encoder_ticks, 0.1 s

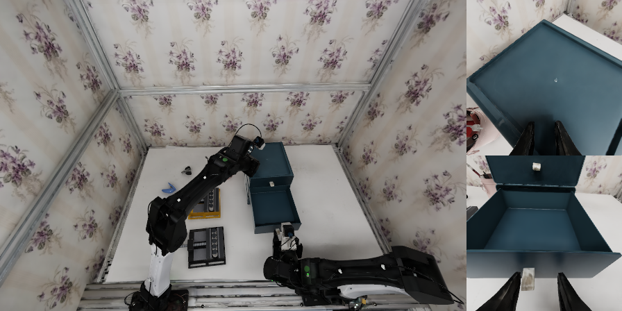R joints 77 64 20 -19 66 58, 187 -151 109, 94 0 -34, 1 -100 3, 41. L joints -39 119 113 -35 7 6, 439 -72 226, 52 -55 -66, -74 -67 -1, 20. Camera -114 34 904, 66 -2 -75, -5 -100 -2
2929,2775,2275,1832,2799,2710,41,1610,3401,3330,1652,2128,2120,20

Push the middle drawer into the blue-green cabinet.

2809,2788,2241,2096,2708,2482,42,1608,3421,3329,1607,2133,2121,20
